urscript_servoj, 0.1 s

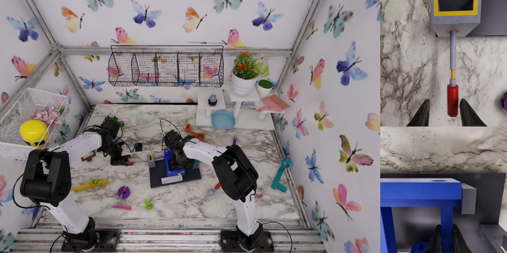R joints 42 115 81 -43 8 29, 324 -42 51, 24 6 -97, 20 -98 -1, 12. L joints -7 101 67 -47 15 70, 328 219 72, 11 -28 -95, -98 -20 -5, 41. Camera -125 -75 881, 63 -1 -77, 0 -100 1
servoj([0.7310, 2.0044, 1.4118, -0.7585, 0.1312, 0.5146]) # right
rq_move(223) # right
servoj([-0.1259, 1.7648, 1.1648, -0.8190, 0.2692, 1.2227]) # left
rq_move(147) # left

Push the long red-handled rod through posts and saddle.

rq_move(255) # right
servoj([-0.1437, 1.8025, 1.1526, -0.8013, 0.2443, 1.1991]) # left
rq_move(146) # left
